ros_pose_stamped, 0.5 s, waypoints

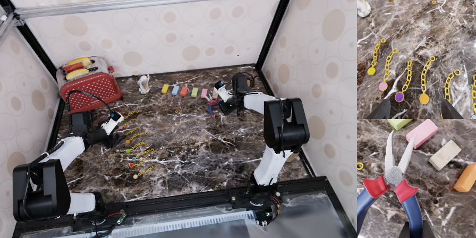R 421 -261 61, 52 22 -83, 48 -88 6, 13. L 314 224 90, 50 -55 -67, -78 -62 -7, 59. Camera -178 -2 859, 57 -4 -82, -11 -99 -2
right_pose: {position: {x: 0.4207, y: -0.2607, z: 0.0607}, orientation: {x: -0.924, y: -0.245, z: -0.291, w: 0.042}}
right_gripper: {position: 0.0133}
left_pose: {position: {x: 0.3135, y: 0.2239, z: 0.0896}, orientation: {x: 0.818, y: -0.407, z: 0.379, w: 0.149}}
left_gripper: {position: 0.0589}

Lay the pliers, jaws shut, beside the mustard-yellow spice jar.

right_pose: {position: {x: 0.4174, y: -0.3404, z: 0.0595}, orientation: {x: -0.947, y: -0.160, z: -0.278, w: 0.022}}
right_gripper: {position: 0.0000}
left_pose: {position: {x: 0.2915, y: 0.2573, z: 0.0958}, orientation: {x: 0.871, y: -0.282, z: 0.387, w: 0.115}}
left_gripper: {position: 0.0601}
